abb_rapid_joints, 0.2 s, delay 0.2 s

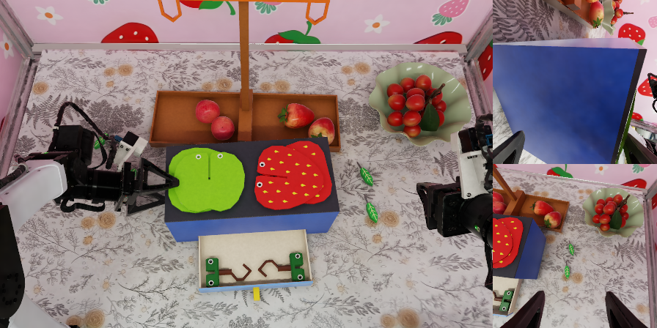R joints -8 52 62 -57 -12 -14, 252 -303 267, 70 12 -71, 18 -98 1, 62. L joints 2 103 57 -39 65 -4, 307 163 107, 7 -91 -41, 2 -41 91, 96. Camera 5 -6 867, 43 1 -90, 0 -100 -1
T_ROB_R: MoveAbsJ [-7.8,51.7,62.0,-56.6,-12.4,-13.6], vmax, fine, tool0;
T_ROB_R: g_MoveTo 61.9;
T_ROB_L: MoveAbsJ [1.5,102.8,56.8,-39.4,65.1,-4.3], vmax, fine, tool0;
T_ROB_L: g_MoveTo 95.8;

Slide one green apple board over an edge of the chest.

T_ROB_R: g_MoveTo 61.8;
T_ROB_L: MoveAbsJ [3.4,103.5,57.2,-43.4,64.4,0.1], vmax, fine, tool0;
T_ROB_L: g_MoveTo 95.4;
